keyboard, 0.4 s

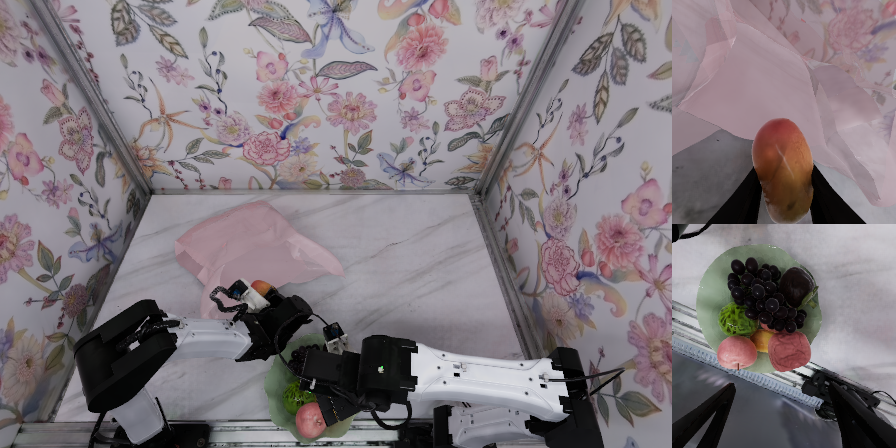R 32 719 190, -11 97 20, 90 1 43, 94. L -171 815 443, -24 47 85, 71 -51 48, 41. Camera 884, 0 77 64, 100 -1 0

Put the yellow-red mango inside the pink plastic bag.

L> a5 f7 w8 i1 q4 x5
